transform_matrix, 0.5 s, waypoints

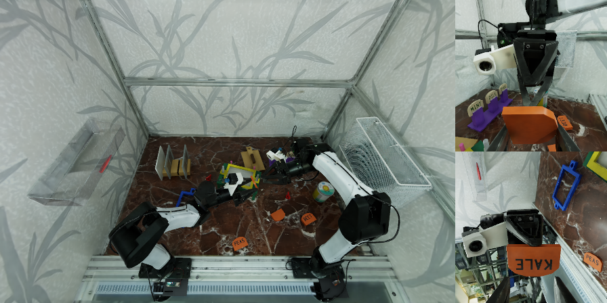R 263 -89 267, -18 92 -34, 10 -33 -94, 41. L 246 -38 247, 31 -95 10, -95 -31 -1, 43. Camera -115 62 886, 64 -1 -77, 0 -100 1
right matrix: 0.979 0.101 -0.178 0.263 0.202 -0.325 0.924 -0.089 0.035 -0.940 -0.338 0.267; gripper: 0.041
left matrix: -0.041 -0.951 0.306 0.246 0.094 -0.308 -0.947 -0.038 0.995 -0.010 0.102 0.247; gripper: 0.043

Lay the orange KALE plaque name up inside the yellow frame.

right gripper: 0.042
left matrix: -0.038 -0.950 0.310 0.245 0.090 -0.312 -0.946 -0.037 0.995 -0.008 0.098 0.247; gripper: 0.000
